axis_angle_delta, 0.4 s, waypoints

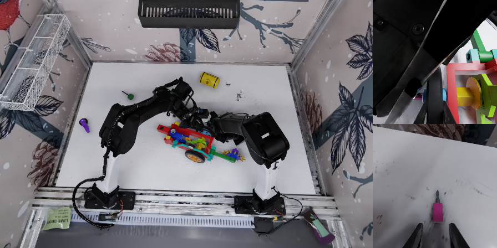R 318 -284 31, 33 -80 -50, -93 -38 -1, 32. L 306 -66 76, -30 -73 -62, -93 36 3, 16. Camera -100 -22 908, 45 3 -89, 4 -100 -1

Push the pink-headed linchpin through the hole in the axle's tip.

right position: -0.3 -0.2 0.1; rotation: -0.88 0.47 -0.05 1.2; gripper: 3.3
left position: 0.1 -0.1 0.1; rotation: -0.10 -0.98 -0.18 0.5; gripper: 0.0
